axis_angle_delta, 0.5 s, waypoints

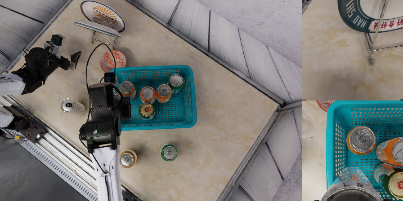R 308 -14 237, 36 27 -89, 61 -79 0, 57. L 382 336 85, 87 13 -48, 11 -99 -6, 88. Camera 277 -188 960, 15 11 -98, 59 -81 0

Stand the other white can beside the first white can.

right position: -8.2 6.0 2.9; rotation: 0.59 -0.50 0.63 4.8; gripper: 4.2
left position: 0.0 0.0 0.0
